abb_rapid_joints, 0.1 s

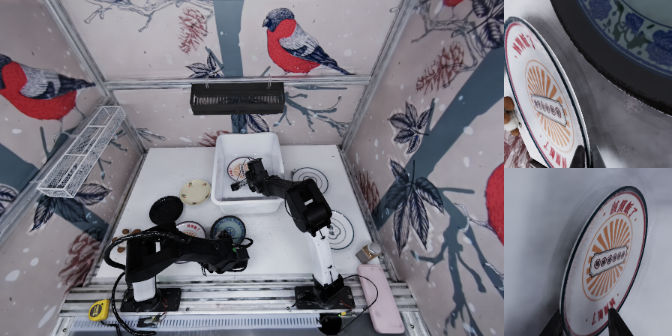R joints 28 125 82 0 5 -87, 505 -50 47, 67 27 -69, 64 26 72, 36. L joints -71 109 54 -65 -34 -46, 154 154 25, 42 58 -70, -40 -57 -71, 6. Camera -121 -63 877, 64 1 -77, -1 -100 -2
T_ROB_R: MoveAbsJ [28.3,124.8,81.7,0.2,5.2,-86.9], vmax, fine, tool0;
T_ROB_R: g_MoveTo 36.5;
T_ROB_L: MoveAbsJ [-70.7,108.9,54.1,-64.9,-34.2,-45.6], vmax, fine, tool0;
T_ROB_L: g_MoveTo 5.7;

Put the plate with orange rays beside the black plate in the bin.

T_ROB_R: MoveAbsJ [28.4,124.9,82.1,-0.5,5.4,-86.9], vmax, fine, tool0;
T_ROB_R: g_MoveTo 37.7;
T_ROB_L: MoveAbsJ [-70.6,109.1,54.3,-64.6,-33.5,-45.6], vmax, fine, tool0;
T_ROB_L: g_MoveTo 0.0;
